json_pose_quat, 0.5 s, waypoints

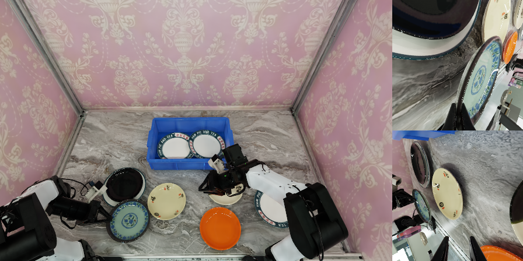R 244 -74 94, -1 73 -68, 2 -68 -73, 26. L 149 268 64, -1 -71 -71, -5 -71 71, 6. Camera -118 -49 887, 63 0 -78, 0 -100 -1
{"right": {"position": [0.244, -0.074, 0.094], "rotation": [0.400, -0.916, -0.013, -0.001], "gripper": 0.026}, "left": {"position": [0.149, 0.268, 0.064], "rotation": [0.382, 0.924, -0.025, 0.006], "gripper": 0.006}}

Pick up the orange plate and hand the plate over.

{"right": {"position": [0.187, -0.161, 0.095], "rotation": [0.409, -0.908, -0.073, 0.054], "gripper": 0.027}, "left": {"position": [0.202, 0.284, 0.098], "rotation": [0.390, 0.913, 0.113, 0.051], "gripper": 0.000}}
